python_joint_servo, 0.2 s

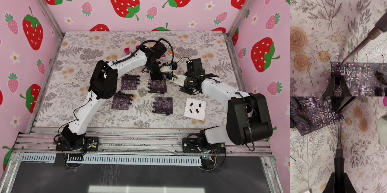R joints 15 80 41 -21 0 -59, 313 -222 64, 50 14 -85, 84 -32 44, 15. L joints -43 146 129 -55 16 40, 379 -108 19, 2 -39 -92, -100 -7 1, 9. Camera -168 -40 832, 46 2 -89, 2 -100 -2
right.servo_j([0.270, 1.390, 0.716, -0.363, 0.003, -1.034])
right.gripper.move(0.015)
left.servo_j([-0.752, 2.556, 2.254, -0.964, 0.281, 0.704])
left.gripper.move(0.009)

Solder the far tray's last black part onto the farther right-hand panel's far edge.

right.servo_j([0.269, 1.391, 0.716, -0.359, 0.001, -1.034])
right.gripper.move(0.000)
left.servo_j([-0.752, 2.560, 2.249, -0.963, 0.283, 0.705])
left.gripper.move(0.000)
